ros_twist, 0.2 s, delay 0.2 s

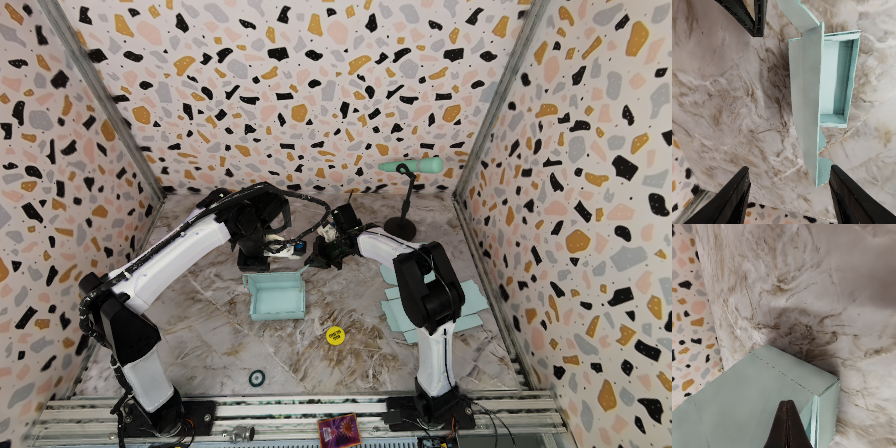R 370 -8 100, 7 75 -66, -2 -66 -75, 0. L 304 99 217, 25 0 -97, -97 2 -25, 56. Camera -142 -67 858, 66 -3 -75, -2 -100 1

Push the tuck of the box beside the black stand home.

right_twist: {linear: {x: 0.000, y: 0.000, z: 0.000}, angular: {x: 0.00, y: 0.00, z: 0.00}}
right_gripper: {position: 0.001}
left_twist: {linear: {x: -0.008, y: -0.001, z: -0.101}, angular: {x: 0.00, y: -0.25, z: 0.05}}
left_gripper: {position: 0.045}
